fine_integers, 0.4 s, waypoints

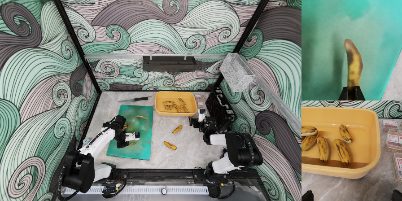R 384 -287 88, 91 14 -39, 13 -99 -3, 93. L 184 218 70, 2 -26 -97, -98 -18 3, 8. Camera -134 62 892, 65 0 -76, 0 -100 0
38391,-28708,8830,-25356,-1407,-16716,9340,18391,21795,7049,22610,-18844,2674,832

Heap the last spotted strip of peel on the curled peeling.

38400,-28705,8850,-25350,-1406,-16724,9340,29262,27117,7517,26719,-13725,3400,244
